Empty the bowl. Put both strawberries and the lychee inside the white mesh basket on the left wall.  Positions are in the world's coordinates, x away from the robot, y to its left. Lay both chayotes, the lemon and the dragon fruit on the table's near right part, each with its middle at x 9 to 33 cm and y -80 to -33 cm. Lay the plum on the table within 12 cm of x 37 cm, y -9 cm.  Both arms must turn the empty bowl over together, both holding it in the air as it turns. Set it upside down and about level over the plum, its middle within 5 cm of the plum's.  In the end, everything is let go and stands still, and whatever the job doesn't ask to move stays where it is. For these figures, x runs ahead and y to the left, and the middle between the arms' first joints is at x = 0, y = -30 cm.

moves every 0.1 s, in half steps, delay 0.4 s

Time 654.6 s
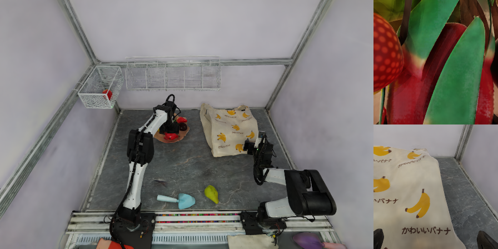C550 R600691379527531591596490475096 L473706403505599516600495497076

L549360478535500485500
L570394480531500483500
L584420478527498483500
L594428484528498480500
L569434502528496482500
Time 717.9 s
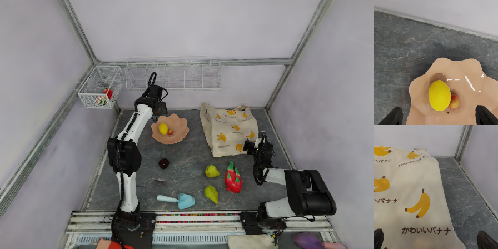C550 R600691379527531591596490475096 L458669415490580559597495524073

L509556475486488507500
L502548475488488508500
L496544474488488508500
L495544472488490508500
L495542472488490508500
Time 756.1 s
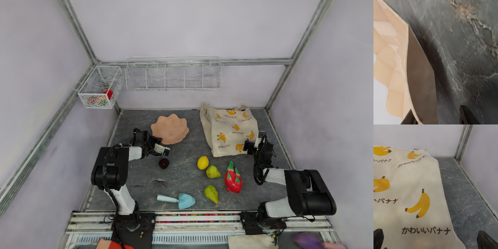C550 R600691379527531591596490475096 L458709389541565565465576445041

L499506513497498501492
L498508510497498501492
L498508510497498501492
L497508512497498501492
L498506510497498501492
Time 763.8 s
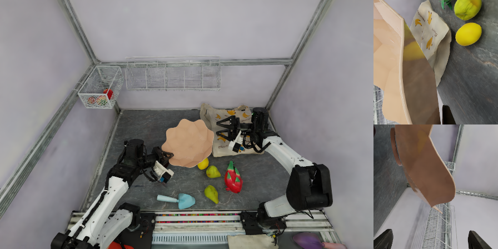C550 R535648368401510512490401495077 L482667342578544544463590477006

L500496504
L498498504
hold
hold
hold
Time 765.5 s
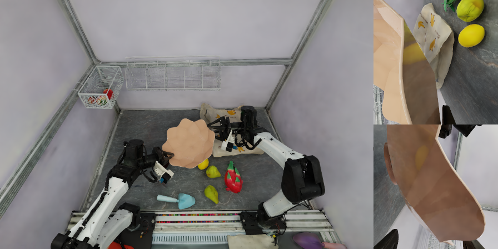C550 R524649366401510499490401498066 L483666341580542544464591480006

R487498499
R491498500502498501495
R495496502502498501495
R497496503502498501494
R498496504502500501494
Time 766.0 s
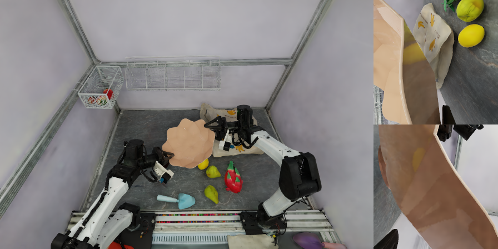C550 R521649366401510496490401498066 L483667341580542544464591479006

R497496501502500501494
R497498501502500501494
R497498501502500501494
R499498502502500501494
R501500503500500500494
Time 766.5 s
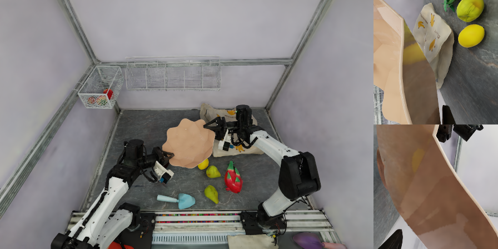C550 R520649366401510495490401498056 L483667341580542544464591479006

R500500500500500500494
R500500500500500500494
R500500500500500500494
R500500500500500500494
R500500500501500498494
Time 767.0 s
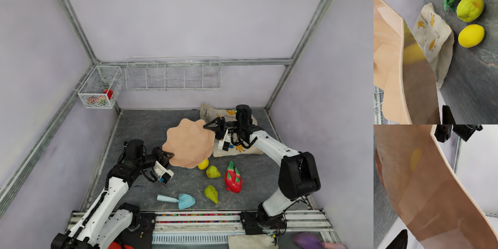C550 R520649367401510495491400497047 L483667341580542544464591479006

R500498500501500498494
R501498498502498501494
R502498496504498502494
R500498496504498502494
R498498495504496502494
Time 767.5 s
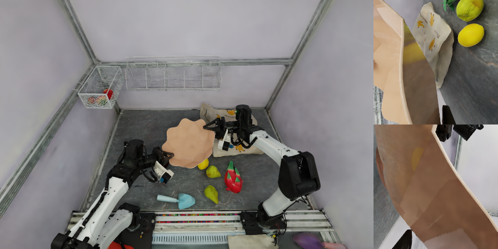C550 R520649367401510496490401499037 L483667342579542544463591479006

R499498493504496502494
R499498493504496502495
R499498493502496501507
R498498495
R498498495
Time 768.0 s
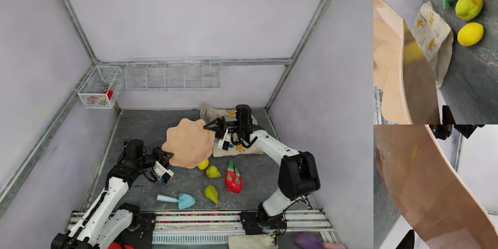C550 R520650367401511497489401498034 L483667342579542545463591480006

R498496495
R498496495
R498496495
R498496495
R498496495
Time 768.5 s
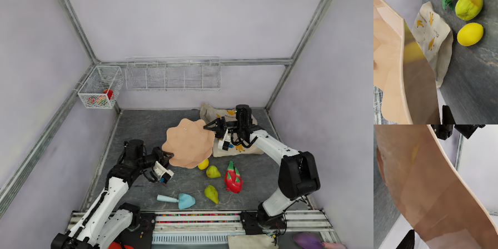C550 R520650367401511497489401498034 L483667342579542545463591480006

R500496496
R495500496491498500500 L496494498494500493508
R493504495483498499500 L492490499488502488500
R487512494468498499500 L485484495479502478500
R484518497456498496500 L480480496473502473500
R480522496445498496500 L476476496470498469500
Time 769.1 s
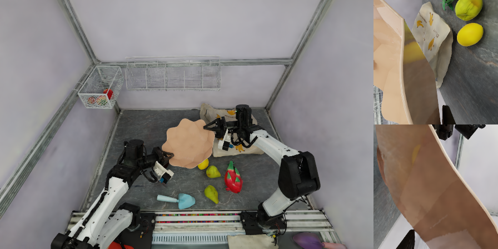C550 R520650367401511496489401497033 L483667342579542544463591479006

R479524498440498493500 L475474498466496468500
R480524496436498492500 L475474498463494469508
R479526498434498491500 L474470500462490466500
R480528496431500488500 L474470500462488466500
R481534494428500486500 L473470501462486466500
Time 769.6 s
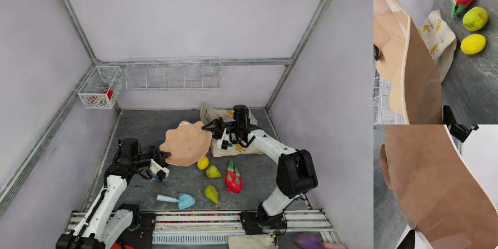C550 R517652366401510492488402516032 L479665341585536538478591464008

R481536494425500482500 L473472506462486466508
R480542491424500480500 L471474507462484468500
R480546491420500478500 L469478511461482470508
R481548488419500476500 L469482511460480472500
R480552485417500475500 L468486512459478474508
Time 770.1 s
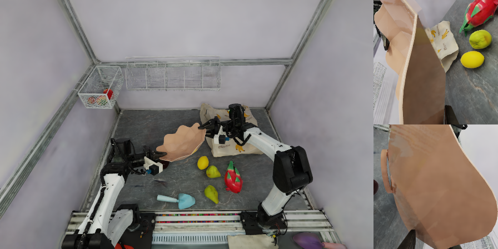C550 R514651366401510487486409540032 L475662340589528535497582442011

R479552482417500475500 L468490514459476478500
R478554481416498472500 L466496513459474480508
R478552480416498472500 L463500514458474482500
R476550479416498472500 L462504516457474483508
R479550473414498471500 L462508516457474483500
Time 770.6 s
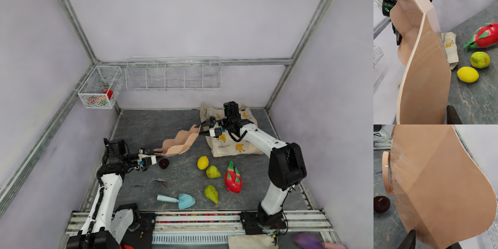C550 R510652367402511482480426564032 L471658339591520535517560422016

R478544475417498470500 L462510518456474485500
R478540475418498469500 L461510520455474487508
R479538473418500469500 L463514521454474486500
R482536472419502467500 L463516519455474487500
R482538472419502467500 L463524519453476488500
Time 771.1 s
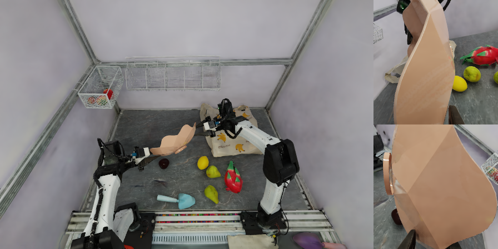C550 R506655368404514477473456586032 L467656339591515538533528410019

R481536474419502465500 L463528519452476490508
R481538474419504465500 L463534521449476491500
R479540473420504463500 L463538519449476491500
R479538473422504464500 L465544515449478493500
R478536475425506463500 L466546513449480493500
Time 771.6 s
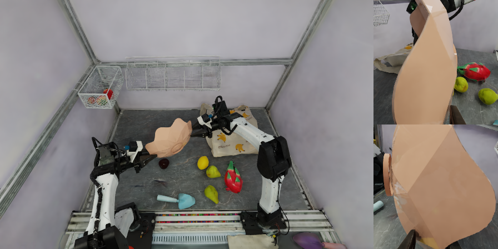C550 R502657368405516472470488595032 L463654339591511540541495409021

R478536475424506460500 L467550512448480495508
R476536474425506461500 L468554508447480497500
R475534476427506462500 L469558506444482498500
R476532474429508463500 L472560503444484499500
R475532476429508463500 L475562502442486499508
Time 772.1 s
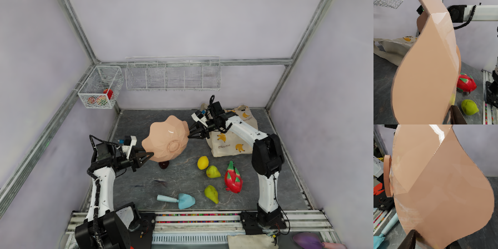C550 R500662367407518468473525593032 L459656341590509543543461418023

R475534476432510462500 L477566499441486500500
R474536480434510462500 L478572495440486502500
R473538482434510460500 L479574493440488502500
R470544483437512459500 L482580492439490504500
R470548485436512457500 L482584492439492504500
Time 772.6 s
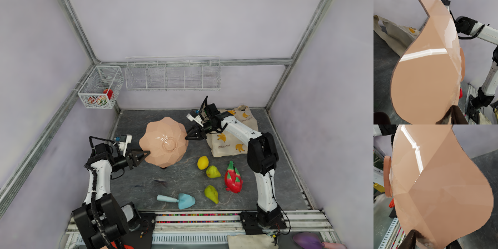C550 R497666367409520465481555581032 L455659344588510547541435436025

R470552483439514456500 L482588490439494506508
R468554484439514454500 L483592488438496508500
R468558484443514451500 L485594485437498510509
R469558486448514453500 L490590483440500509500
R473548486458512460500 L496578479451502512500
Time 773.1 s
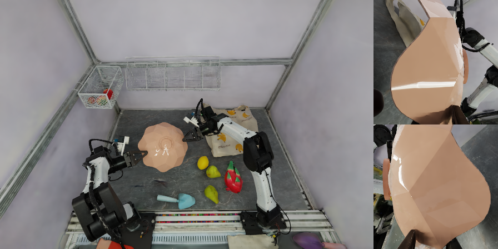C550 R494673367410523463497582557032 L450666346585514550534412467026

R476544485464510463500 L502572475458506512514
R476542485469508465500 L504566476464506513500
R479542489473508466500 L504560476466506507495
R490546498477508468500 L508548477471506502495
R491542496480508470500 L509544475474506504495
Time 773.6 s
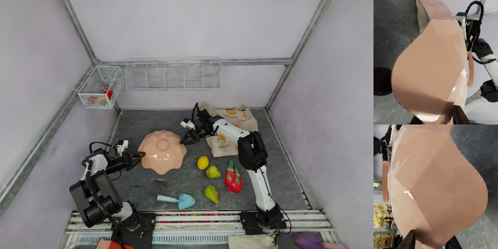C550 R490680366412527461514593533031 L446676347583526549532405496032

R490534493482506472500 L507546475474508509495
R489536491484506471500 L508546473476508509495
R487540490482506470500 L507550475474510510495
R488536488483506473500 L508546473477510512508
R490532487487504475500 L508540471484512513500
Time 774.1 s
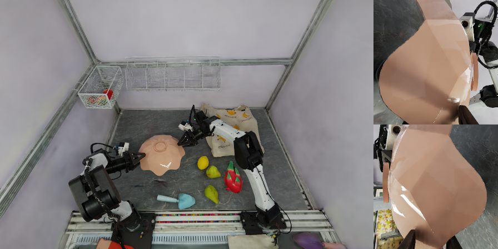C550 R488684366414530459522595523032 L444680348583529547529405509039

R491526485491504476500 L510536472487512514500
R491524485492504479500 L510534472489512515500
R491524485494504480500 L511534470489512515500
R492524483494502480500 L510532472491512516500
R492522483494502480500 L510532472491514516500
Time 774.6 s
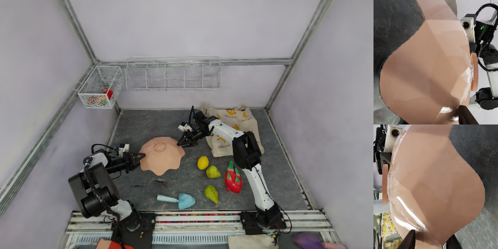C550 R488686367415532459527595518032 L444682348583530546526405515039

R492522483495502481500 L510532472493514517500
R492522483495502482500 L510532472493514517500
R492522483495502482500 L511532470494514515500
R492522483495502482500 L511532470494514515500
R492544483496502479518 L511554470494514515514
R492564483498502475518 L511576470494514515508
R495592487499504471514 L513598471493512512500
R507610503502508470500 L516602468492510508500
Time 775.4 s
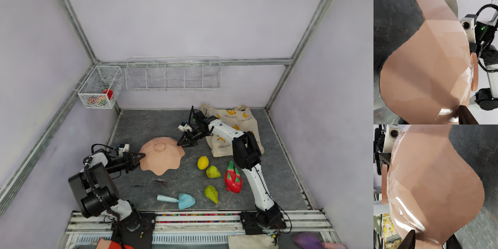C550 R488686367415532459527595517032 L444683348583531546526405517039

R511596509500508474500 L516584468494510508500
R510584511504508476500 L515576471496510509500
R510574513505508478500 L515568471496510509500
R511572509505508478500 L515568470493510506500
R511564509502508479500 L516562468492510508500
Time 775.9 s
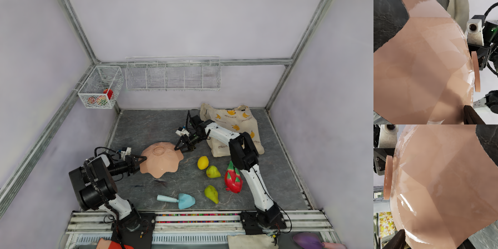C550 R485694363418538457533593518052 L443693348583534545529406517048

R512558507502506481505 L516554468492510508500
R513552510501506483505 L517548466494510508500
R514552508501506483500 L518548464491510507500
R514550508502508481500 L520546463491510505500
R514548508504508482500 L520544463489510504500
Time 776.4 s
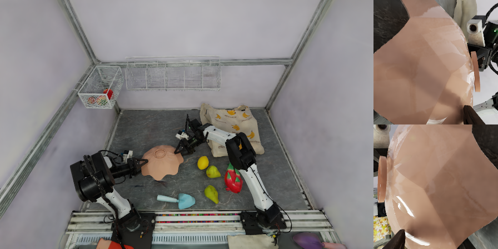C550 R485703363420543458538590520053 L443701349583534545530406516048

R514550508502508481500 L521546461489510504500
R515550506500508480500 L522544459487510505500
R515544505499506482500 L521538457485510504500
R515542505497506481500 L522536455485510504500
R516542503496506483500 L522534455483510504500
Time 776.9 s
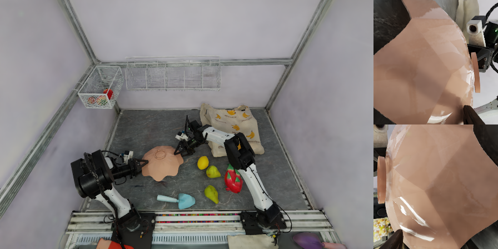C550 R484706364420544459539590522057 L443705350582533546531406513048

R515538505498506484500 L522532455483510504500
R515536505498506484500 L521530457483510504500
R515532505498506484500 L519528460485508504500
R514526502497506488500 L514522467487508505500
R511518500498504490500 L510514478489504504500
